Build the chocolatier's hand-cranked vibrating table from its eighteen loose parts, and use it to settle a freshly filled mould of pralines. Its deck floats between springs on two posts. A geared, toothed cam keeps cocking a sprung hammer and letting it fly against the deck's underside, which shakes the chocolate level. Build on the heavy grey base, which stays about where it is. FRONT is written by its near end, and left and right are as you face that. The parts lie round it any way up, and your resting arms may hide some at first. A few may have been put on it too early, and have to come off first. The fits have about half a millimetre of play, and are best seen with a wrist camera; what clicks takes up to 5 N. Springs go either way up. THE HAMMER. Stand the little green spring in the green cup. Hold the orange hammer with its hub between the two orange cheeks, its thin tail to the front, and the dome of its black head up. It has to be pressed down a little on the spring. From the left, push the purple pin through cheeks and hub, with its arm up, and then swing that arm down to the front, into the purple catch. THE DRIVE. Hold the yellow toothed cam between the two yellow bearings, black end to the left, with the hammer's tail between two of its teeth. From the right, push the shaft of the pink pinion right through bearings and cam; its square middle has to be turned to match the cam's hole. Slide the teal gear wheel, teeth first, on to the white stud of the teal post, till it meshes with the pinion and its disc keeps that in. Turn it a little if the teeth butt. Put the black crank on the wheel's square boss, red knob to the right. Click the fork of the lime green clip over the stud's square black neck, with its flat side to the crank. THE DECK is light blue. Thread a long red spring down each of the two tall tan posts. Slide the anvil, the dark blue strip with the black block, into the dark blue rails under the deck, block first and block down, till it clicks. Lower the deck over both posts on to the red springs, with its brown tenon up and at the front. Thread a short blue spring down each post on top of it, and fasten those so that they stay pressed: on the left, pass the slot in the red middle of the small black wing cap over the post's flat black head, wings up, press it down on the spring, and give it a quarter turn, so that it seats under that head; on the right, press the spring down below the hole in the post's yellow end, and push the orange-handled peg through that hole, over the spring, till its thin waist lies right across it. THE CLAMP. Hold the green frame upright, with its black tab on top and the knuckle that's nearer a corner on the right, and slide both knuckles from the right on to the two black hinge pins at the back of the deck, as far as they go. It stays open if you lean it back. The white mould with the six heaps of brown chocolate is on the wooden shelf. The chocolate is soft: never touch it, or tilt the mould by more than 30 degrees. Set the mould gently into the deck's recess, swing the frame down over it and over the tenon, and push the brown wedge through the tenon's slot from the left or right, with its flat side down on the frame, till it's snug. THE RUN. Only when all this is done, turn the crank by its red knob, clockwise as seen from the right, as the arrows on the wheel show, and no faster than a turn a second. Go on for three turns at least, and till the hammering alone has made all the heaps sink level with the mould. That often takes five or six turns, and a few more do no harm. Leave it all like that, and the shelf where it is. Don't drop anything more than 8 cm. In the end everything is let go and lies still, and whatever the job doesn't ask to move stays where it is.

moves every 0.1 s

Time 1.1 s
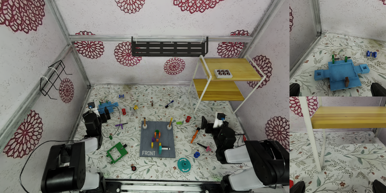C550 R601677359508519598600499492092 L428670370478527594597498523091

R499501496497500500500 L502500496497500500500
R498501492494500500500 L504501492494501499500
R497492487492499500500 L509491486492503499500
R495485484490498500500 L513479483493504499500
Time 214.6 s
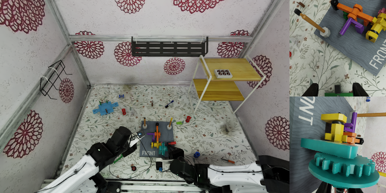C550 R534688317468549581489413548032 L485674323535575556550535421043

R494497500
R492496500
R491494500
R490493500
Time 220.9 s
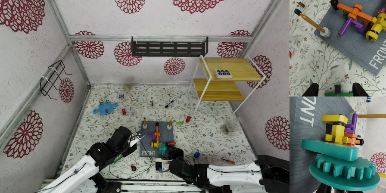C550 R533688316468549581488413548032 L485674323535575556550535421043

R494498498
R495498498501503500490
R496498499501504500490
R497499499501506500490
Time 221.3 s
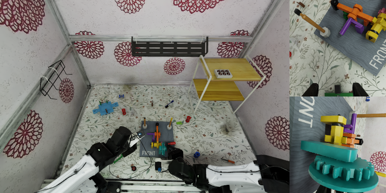C550 R533688316469549582490413548032 L485674323535575556550535421043

R497499499500506500490
R497499499500507500490
R497499500500507500490
R497499500501508500490
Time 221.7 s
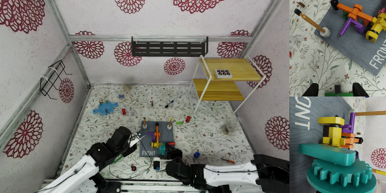C550 R532687316473549583493413549032 L485674323535575556550535421043

R497500500501508500490
R496499500501508501490
R496499501501508501490
R495499500501508501490
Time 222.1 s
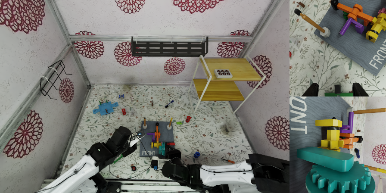C550 R531688316477548585498413549032 L485674323535575556550535421043

R493499500500507502490
R492498500500505503490
R493499500500503503490
R492498500
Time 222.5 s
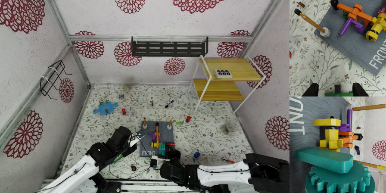C550 R531688316480548585501413549032 L485674323535575556550535421043

R492498500
R493498500
R493498500
R493498500
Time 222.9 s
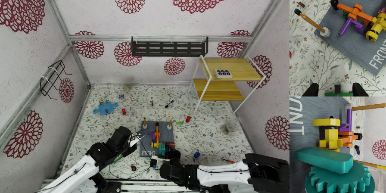C550 R531688316480548586501413549032 L485674323535575556550535421043

R493498500
R493498500
R493498500
R495498499500500501514
R498499499500500501510
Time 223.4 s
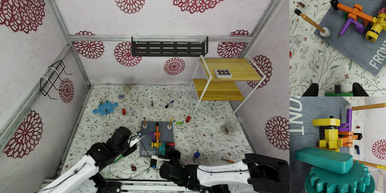C550 R531687316481547586501413549037 L485674323535575556550535421043

R500499499500500500509
hold
hold
hold
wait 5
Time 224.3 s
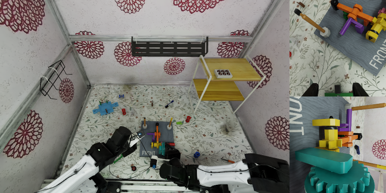C550 R531687316481547586501413549042 L485674323535575556550535421043

hold
hold
hold
hold
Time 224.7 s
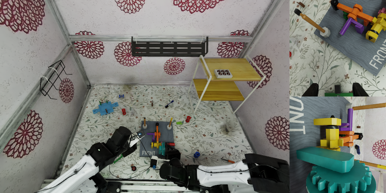C550 R531688316481548586501413549042 L485674323535575556550535421043

R502498498
R504497496500501498500
R504496494
R505496493
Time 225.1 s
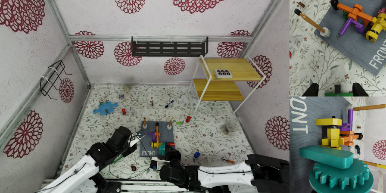C550 R531687314480549585500413550042 L485674323535575556550535421043

R504494492
R505493492
R506493492502502498500
R508493493502502497500
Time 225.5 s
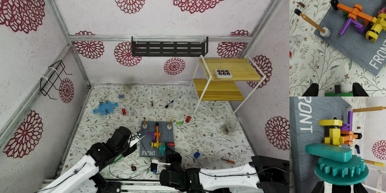C550 R531685311480549585499413550042 L485674323535575556550535421043

R515490493501502497500
R521486493499502497500
R533477493498503497500
R543473492496503496500
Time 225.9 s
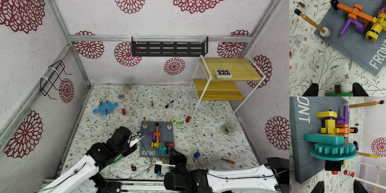C550 R537679308480550584501414551042 L485674323535575556550535421043

R547476497492504495500
R547482502488505493500
R538493513482507492506
R529500521479508491506
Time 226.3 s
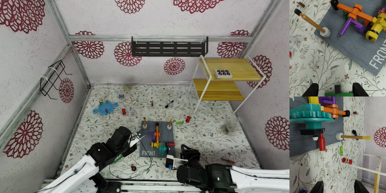C550 R547670308483556581506419558044 L485674323535575556550535421043

R521506526476507490500
R515509526474504491500
R513512526473503490500
R512512526473503491500
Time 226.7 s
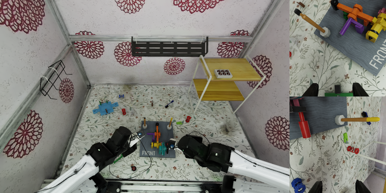C550 R555669320498573569514432572047 L485674323535575556550535421043

R512511525472503491500
R513510525472504492500
R514510524472504492500
R515510523471504492500
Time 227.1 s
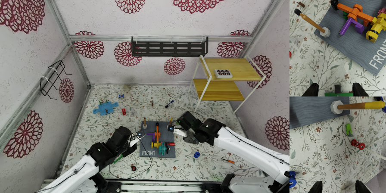C550 R560669334511588547520452586047 L485674323535575556550535421043

R516510522471505493500
R517509521470506493500
R518508520470507493500
R519508519469507494500
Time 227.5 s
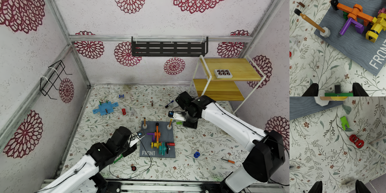C550 R564668347518595525528471591047 L485674323535575556550535421043

R516511517470507494500
R513514515470507494500
R501522511475505495500
R492529507479503497500
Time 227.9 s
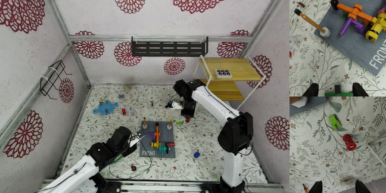C550 R565671360523597506535486593047 L485674323535575556550535421043

R491528499482502498500
R487530500486502499500
R482533502489502499500
R478536503490502499500
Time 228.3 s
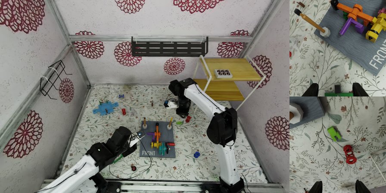C550 R560678365524597500537491593047 L485674323535575556550535421043

R482533500491501499500
R487531497491501499500
R493527496492502499500
R494526498493502500500
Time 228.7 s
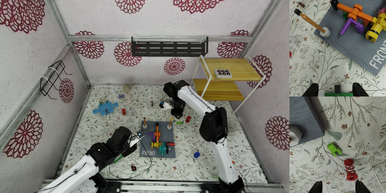C550 R556684367524597498537493592047 L485674323535575556550535421043

R494526496492501500500
R494525496493500500500
R494523496493500500500
R497522494493500499500
